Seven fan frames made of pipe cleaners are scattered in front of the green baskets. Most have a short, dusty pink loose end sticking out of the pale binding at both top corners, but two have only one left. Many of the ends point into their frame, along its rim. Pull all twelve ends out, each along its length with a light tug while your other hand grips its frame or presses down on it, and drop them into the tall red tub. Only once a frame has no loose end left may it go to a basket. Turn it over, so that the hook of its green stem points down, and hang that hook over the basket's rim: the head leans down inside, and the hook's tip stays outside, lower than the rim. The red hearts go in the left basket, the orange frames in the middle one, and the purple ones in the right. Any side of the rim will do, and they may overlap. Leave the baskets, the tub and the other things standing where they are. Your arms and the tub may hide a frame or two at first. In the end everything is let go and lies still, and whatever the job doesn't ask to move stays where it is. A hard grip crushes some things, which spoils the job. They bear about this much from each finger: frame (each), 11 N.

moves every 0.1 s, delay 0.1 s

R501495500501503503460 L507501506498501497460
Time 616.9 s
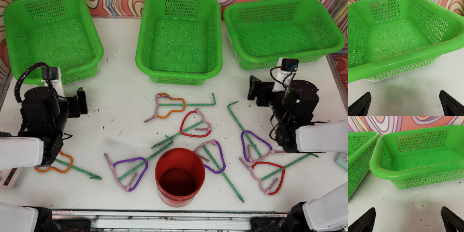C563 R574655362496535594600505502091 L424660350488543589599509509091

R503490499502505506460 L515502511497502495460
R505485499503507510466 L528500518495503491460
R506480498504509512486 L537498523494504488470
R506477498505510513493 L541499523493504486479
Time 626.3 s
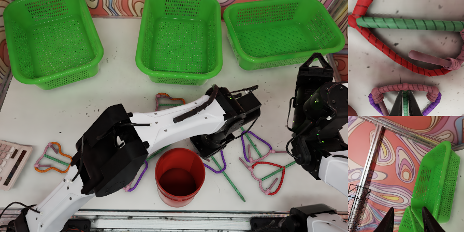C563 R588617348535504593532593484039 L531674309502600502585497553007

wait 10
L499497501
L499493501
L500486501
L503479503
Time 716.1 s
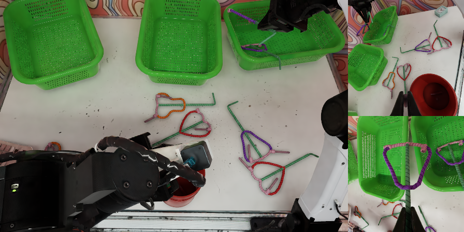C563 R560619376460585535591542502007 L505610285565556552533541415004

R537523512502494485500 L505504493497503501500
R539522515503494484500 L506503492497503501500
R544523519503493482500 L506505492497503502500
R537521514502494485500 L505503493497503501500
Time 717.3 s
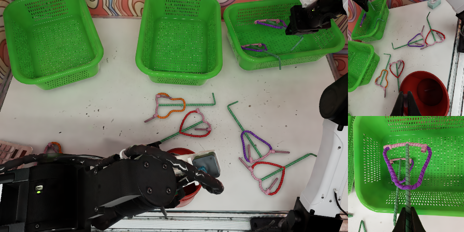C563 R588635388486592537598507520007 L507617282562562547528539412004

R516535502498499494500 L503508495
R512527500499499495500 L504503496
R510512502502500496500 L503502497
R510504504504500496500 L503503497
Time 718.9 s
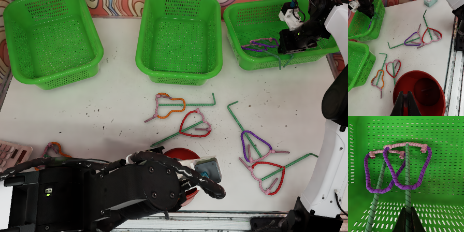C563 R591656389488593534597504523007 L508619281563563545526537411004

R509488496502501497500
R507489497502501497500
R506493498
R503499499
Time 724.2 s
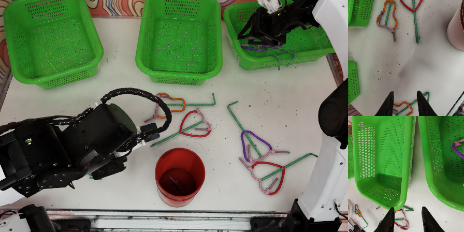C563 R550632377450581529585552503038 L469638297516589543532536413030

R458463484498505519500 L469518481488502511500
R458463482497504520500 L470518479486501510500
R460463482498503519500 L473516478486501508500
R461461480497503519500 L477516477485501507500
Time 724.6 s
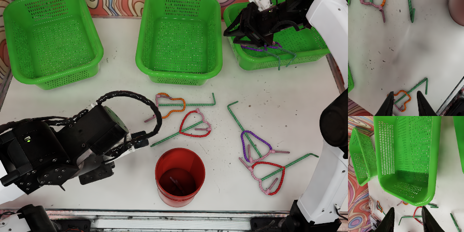C563 R538625373438573528575566496038 L460643293506594534529531409030

R462458479497502520500 L480516475485501507500
R464457481498502519500 L482516474485501506500
R465457477496500519500 L484518476485500505500
R467458476495499519500 L485520478486499505500
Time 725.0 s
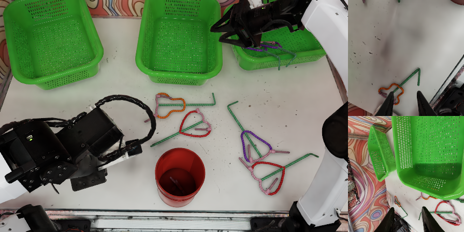C563 R527617368427564525563577490038 L456648288501597523527522406030

R470461475495499518500 L487520481488499504500
R477468479497499514500 L490514485490500503500
R481471480498499511500 L492512489493500502500
R484473482498498510500 L494510492495500501500
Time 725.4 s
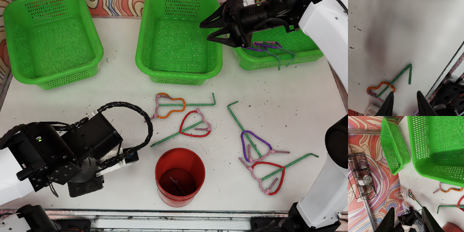C563 R519610362418554520552584484038 L453653284498599514528514405030

R486475482498498509500 L495511493495500501500
R487477482499498508500 L496509494496500501500
R489479483500498506500 L497507495497500501500
R490480484501498506500 L497506495497500501500
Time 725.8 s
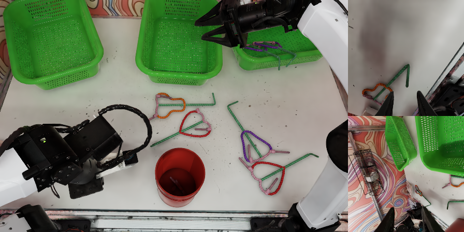C563 R516607359415550517546586480038 L452656283497599512528513405030

R491480486501498506500 L496506495497500501500
R492481486501498505500 L496506495497500501500
R492481486501498505500 L496506495497500501500
R492482487502499505500 L496505495497500501500
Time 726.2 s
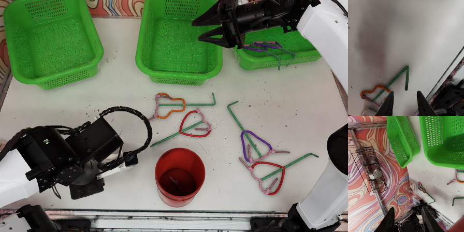C563 R514605357413547515543587477038 L452658283497599512528512405030

R494483488503499504500 L496503495497500501500
R496484490504499503500 L496502495497500501500
R497484492505499503500 L496501495497500501500
R497486493505499502500 L496501495497500501500
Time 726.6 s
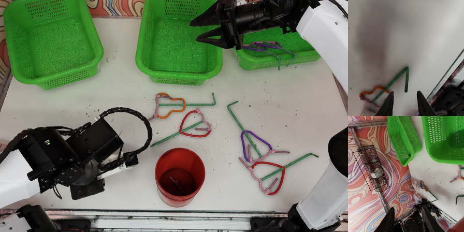C563 R513604356412546514542588476038 L452658283497599512528513405030

R497486493505499502500 L496501495497500501500
R498487493504499502500 L496501495497500501500
R499492496503499501500 L497501496
R500498499 L498501497
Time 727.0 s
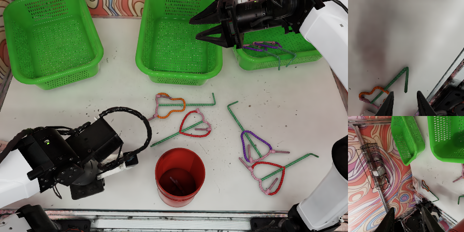C563 R512600354411544515541589480038 L452658283497599511528512405030

R500503501 L498500497
R500504501 L498500498
R500503501
R500503501
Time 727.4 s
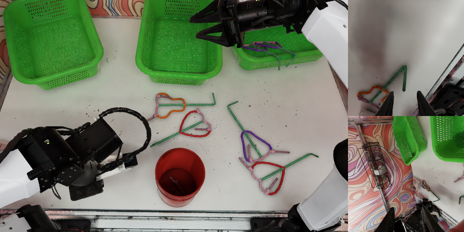C563 R512599354411543515540589481038 L452658282496599510528510405030

R500503501
R500503501
R500503501
R500503501
R500503501
R500503501
R500503501
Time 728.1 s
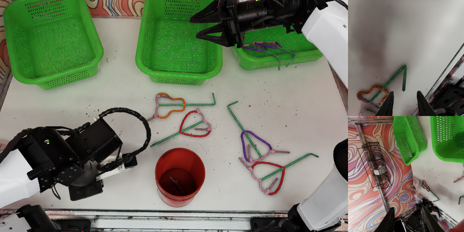C563 R512599354411543515540589481038 L451658282496599510528510405030

R500503501
R500502501
hold
hold
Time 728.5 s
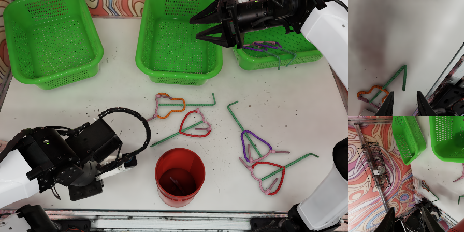C563 R512600354411544515541589480038 L451658282496599510528510405030

hold
hold
L500506501
L500512501
L500516501
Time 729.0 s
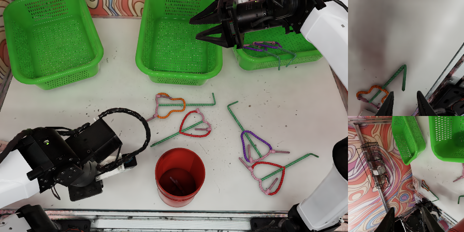C563 R512600354411544514541589480038 L451659282496599509528510405030

L502516503
L503511505
L504509506
L504509506
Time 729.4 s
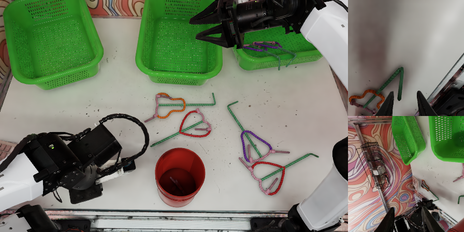C563 R512600354411544514541589480038 L450664281495600508528510405030

L503508505
L502509504
L503509504
L503507504
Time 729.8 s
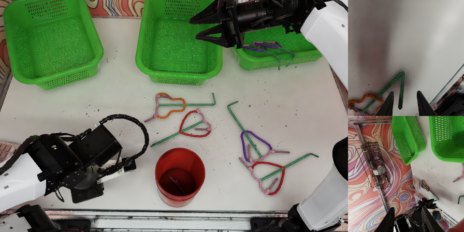C563 R512600354411544515541589480038 L450666282495599509528510405030

L503506503
L503506504
L502505503
L502504503
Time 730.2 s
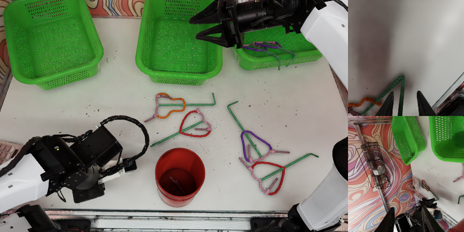C563 R512600354411544515541589480038 L450668282496599509528510405030

L502502502
L502502502
L501502501
L502501501
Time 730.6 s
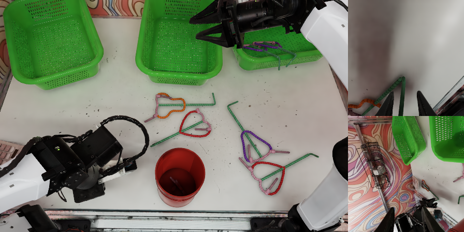C563 R512600354411544515541589480038 L450668282496599509528510405030

L501501501
hold
hold
L501500501500500500476
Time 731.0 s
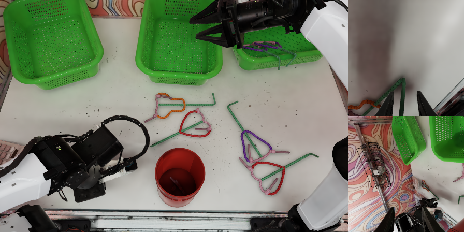C563 R512600354411544515541589480038 L450669283496599509528510405030

L501500500500500500476
L500500500500500500489
L500499500
hold
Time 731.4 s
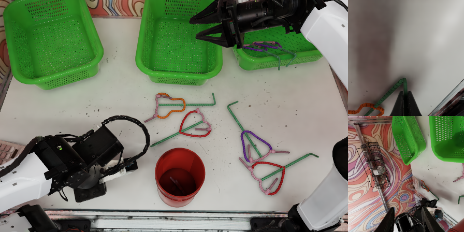C563 R512600354411544515541589480038 L450669283496599509528510404005

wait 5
L501496500
L501492501
L501485501
L502478502
R499500499 L503473503
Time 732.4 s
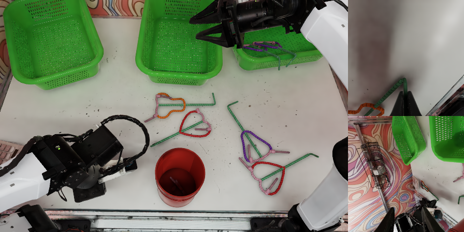C563 R512600354411544515541589480038 L450667283496599509528510405005

R498500498499499501500 L502473502
R497499494499498501500 L503467503501500499500
R496498491498497501500 L505461504502500498500
R495498489498496501500 L506460505502500498500
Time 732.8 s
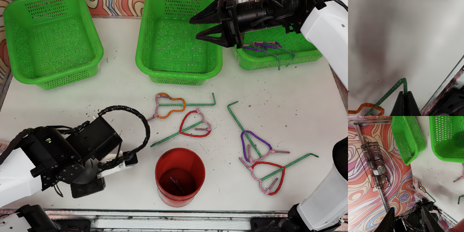C563 R512600354411544514541589480038 L452659284498599511528512405005

R494497486497494501500 L511461509505500495500
R494495483497493501500 L515465512507500493500
R495495483497492501500 L518467514509500491500
R495498482496492501500 L525469519512501488500
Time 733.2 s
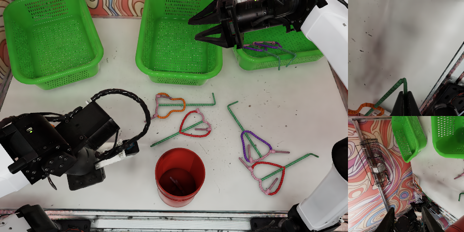C563 R511599352411544511541589481038 L455647288503599517529515405005

R496500482495492501500 L531471523515501485500
R496502484495493501500 L529477522514501486500
R495501483495493501500 L533474525515500484500
R495499482495492502500 L536469528516500483500
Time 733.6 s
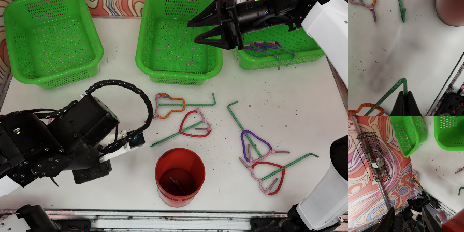C563 R511598348410544506542589481038 L462642292514595527529522407005

R495499482495492502500 L536468527516500483500
R494498481495492502500 L538464528517500482500
R493499480494491502500 L538462528517500481500
R493499480494491502500 L537461527517500482500
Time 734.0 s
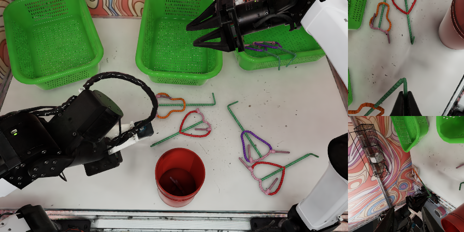C563 R510597345410544500543588481038 L470636297526589537531528409005

R493498479494491502500 L538457527517500481500
R494497478493491503500 L539454526518500480500
R495496478494491503500 L536455525517499481500
R496493477494492503500 L536452525517499480500
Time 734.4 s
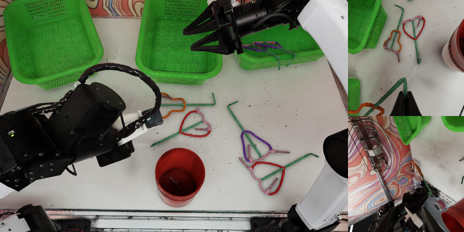C563 R508596341410543493543588482038 L479629302539579546533534412005

R497492476494492503500 L536449525517498480500
R498491477494492503500 L535449525517498480500
R496491478494493504500 L534446523517498480500
R494493479494494503500 L532443521517498479500
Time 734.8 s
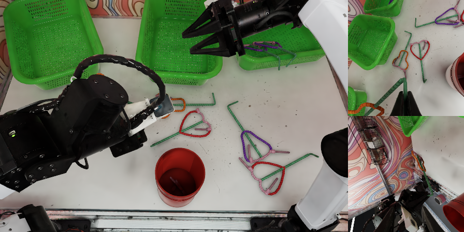C563 R507593336410541487543589483038 L488620307550567554538539416005

R493495479493494503500 L530442519517498479500
R495496482495495503500 L523451516514498483500
R493497485496497503500 L518454513512498485500
R492498487496498503500 L515457511510498486500
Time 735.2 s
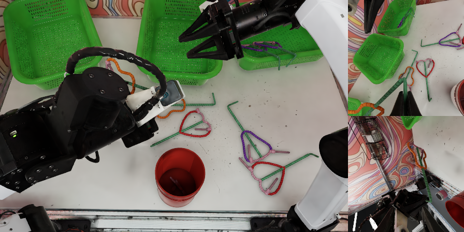C563 R506592333410540482543589482038 L494611310559554560543542420005

R490498487497498502500 L515457509510498486500
R492494487498498503500 L514460508509498487500
R494491488499499503500 L512463508508498488500
R496493489498499503500 L510466508508498489500
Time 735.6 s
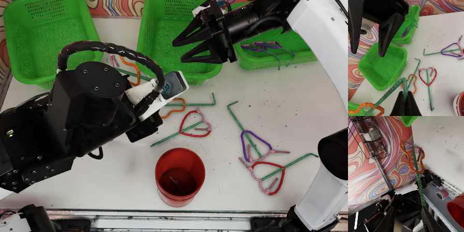C563 R503594331410539480543588481038 L497604311562547562546543422005

R496493489498499503500 L510468507507498489500
R496493489 L509469507507498490500
R496493488 L509468506507499490500
R497492488 L509468506507499490500
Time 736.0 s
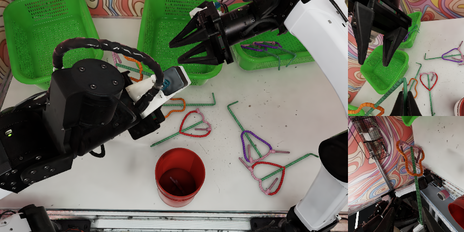C563 R501595331410539480542588480038 L498601312564544564547543423005

R499491488 L508471506506498491500
R500491490 L508474506506498492500
R501492490 L507477505505498492500
R501493490 L506478505505498493500
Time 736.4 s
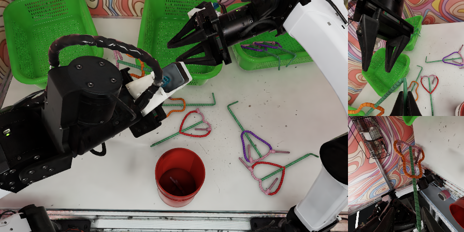C563 R500594331410538480542589480038 L499599312565541564548543424005

R501493490 L505479505505499493500
R500493491 L505479505505499493500
R500494494 L505481505504499494500
R500498497 L503485504503499495500
